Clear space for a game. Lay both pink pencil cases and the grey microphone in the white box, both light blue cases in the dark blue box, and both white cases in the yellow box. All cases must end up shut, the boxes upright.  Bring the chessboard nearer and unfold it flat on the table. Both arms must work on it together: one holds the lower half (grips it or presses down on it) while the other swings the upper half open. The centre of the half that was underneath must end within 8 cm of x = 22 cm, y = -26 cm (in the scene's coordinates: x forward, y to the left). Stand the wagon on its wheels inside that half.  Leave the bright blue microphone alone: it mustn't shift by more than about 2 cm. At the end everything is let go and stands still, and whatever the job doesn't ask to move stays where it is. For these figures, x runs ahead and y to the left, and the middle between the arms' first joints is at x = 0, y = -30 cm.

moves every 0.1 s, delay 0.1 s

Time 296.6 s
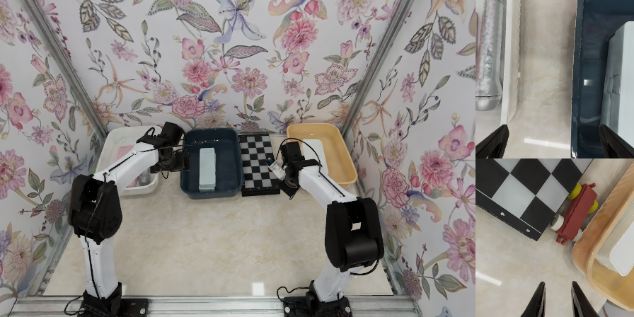C550 R552701387512589544562458566026 L439695402491590542599503514092

R485492505513477485500 L465481488506501498500
R485490507514477486500 L464481488506502498500
R483491508515477487500 L465481488506502498500
R482492508516477488500 L465482487506502499500
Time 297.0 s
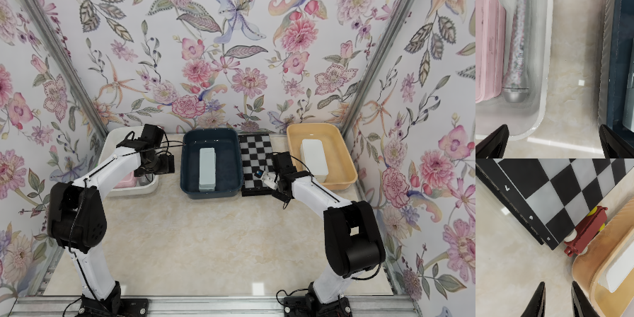C550 R546704386511584554539447575026 L426693398491590542599502516092

R479492508517477489500 L465483487506502499500
R478492509519477490500 L466484487505502499500
R474492510520477491500 L465485487505502499500
R471492510521477492500 L466486487505503499500
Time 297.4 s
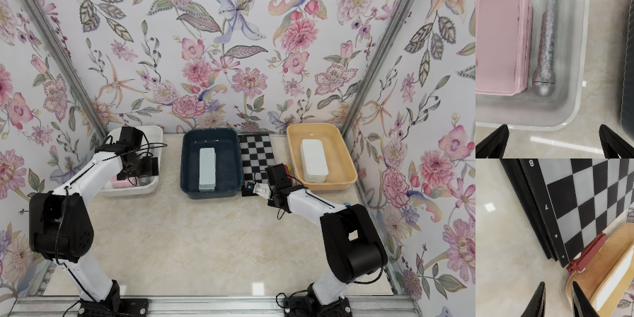C550 R539708384505577564515436576026 L413691393490590543598502518092

R478487511518484495500 L479488490505503499500
R478489512517486497500 L482488491505504499500
R479493511515489499500 L483489492505504499500
R478500507513489499500 L482490491505504499500
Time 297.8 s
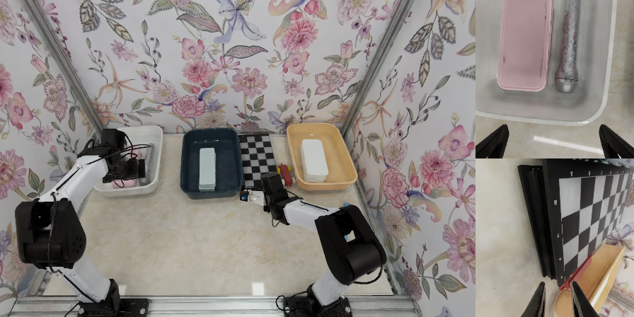C550 R533708386497568574500426568026 L405690390491590543598501518092

R484502505509492499500 L485489494505502500500
R491498505507495500500 L490490495505503500500
R495492506506497501500 L493491496505503500500
R497493504505498501500 L492492496505503500500
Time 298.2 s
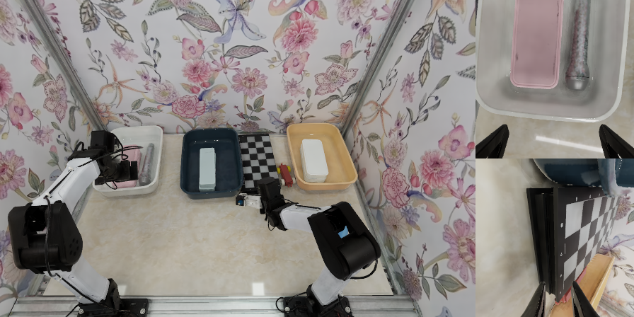C550 R529710386494564577495423564026 L400690388491590543598502518092

R498496502503499500500 L491492496505502500500
R499497501 L492491497505502500500
R499498501 L494491497505502499500
L493491497505502499500
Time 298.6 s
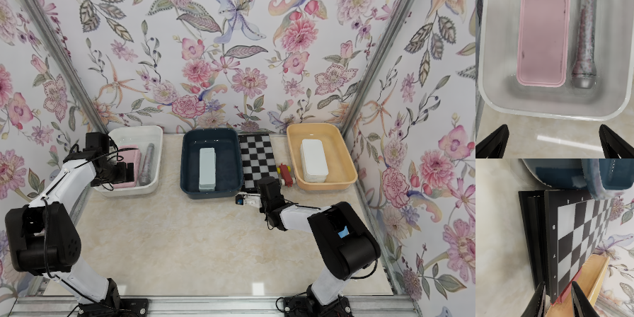C550 R529709387493562578495422562026 L396690387491590543598502518092

L494492496505502500500
L497491497505502500500
L500491499505502500500
L501490500506502500500
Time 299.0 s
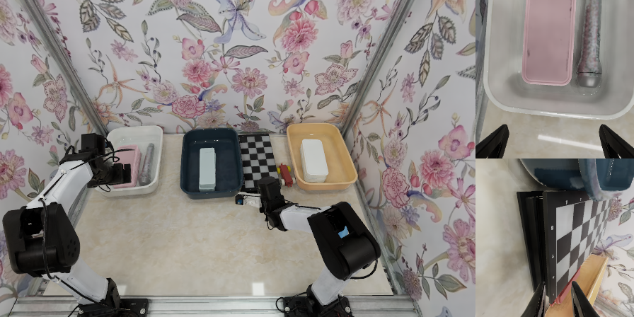C550 R529709387493562578495421561026 L395691386491590543598502518092

L501490500506502500500
L501490500505502500500
L501490500505501499500
L501491501505501499500
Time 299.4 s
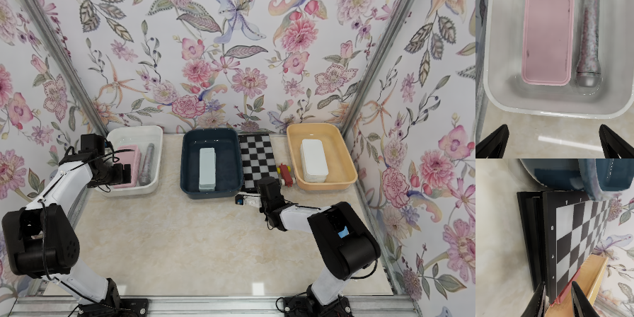C550 R529709387493562578495421561026 L395690386491589545599501517092

L501495501503501500500
hold
hold
L500502500
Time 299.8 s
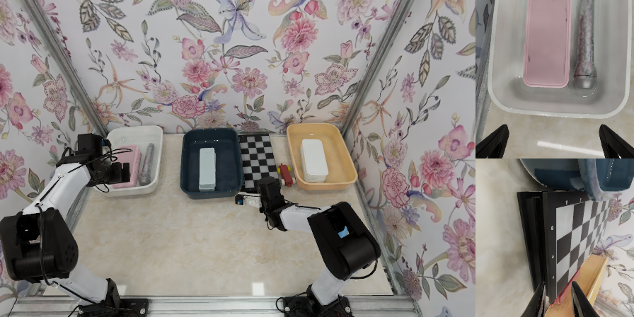C550 R528709387493562578495421561026 L395688386492587548599501516092

L500502499
L501502499
L500502499
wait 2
R500506504
R499513509500499500500
R498516513
R499514515
R497504518503499501500
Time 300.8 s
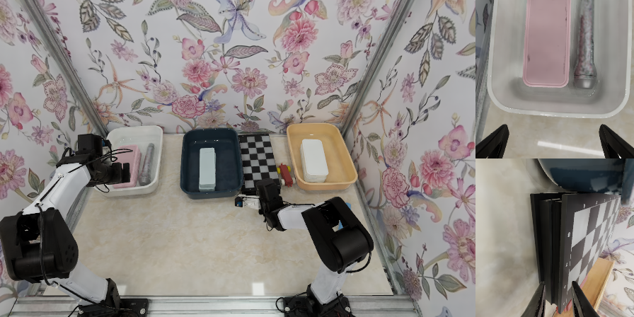C550 R528716387493565576493424564026 L395688386492588548599501516092

R497497522505500502500
R498492521505500502500
R499492517504500502500
R501493512503500501500
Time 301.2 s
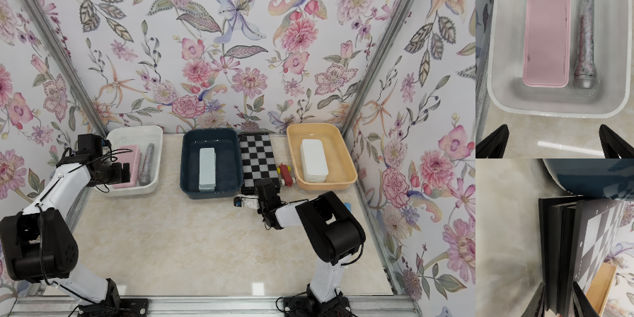C550 R527717390492564577493423563026 L395688386492588548599501516092

R501493511503500501500
R501495510503500501489
R501496510503501501489
R501498508502501501479
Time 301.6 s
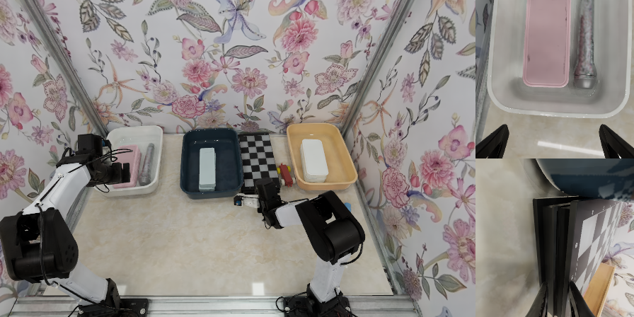C550 R527716391492562578493422562016 L395688386492588548599501516092

R501500506501501500484
R502503502499500500494
R502503502499500499494
R502503502499500499494
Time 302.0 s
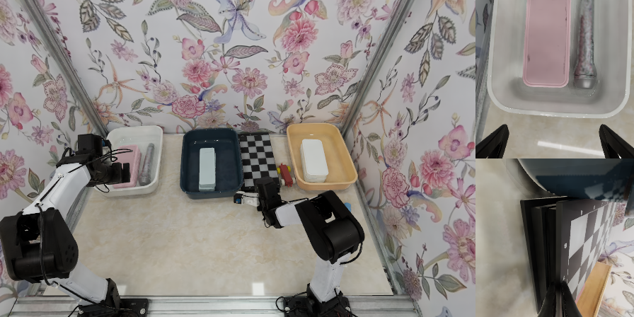C550 R527715392491560579495420560006 L395688386492588548599501516092

R503503495
R505504488
R507504477
R509504466
R511504456
R511505453497501499495
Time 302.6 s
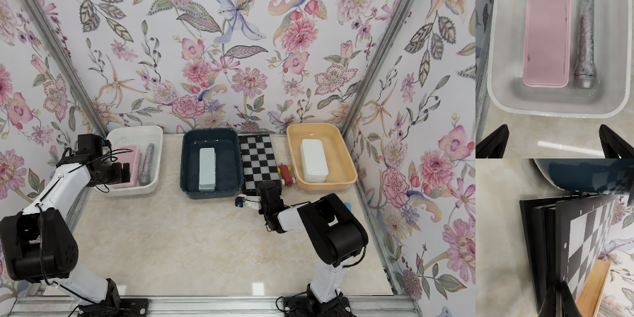C550 R529715386490559580495420559006 L395688386492588548599501516092

R510504452
R509504452
R510504452498502499495
R510504453499503499495
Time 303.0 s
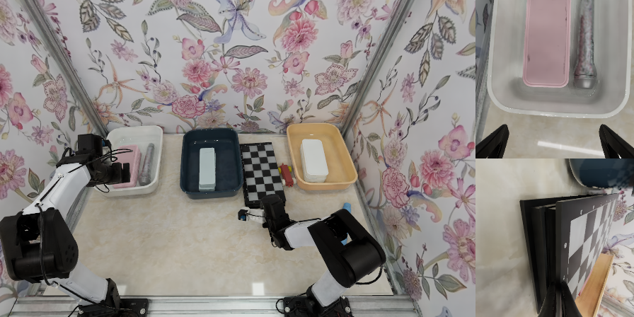C550 R531715372490560580494420559006 L395688386492588548599501516092

R511504454499504500495
R511503454499505500495
R512503455499506500495
R513502455499507500495
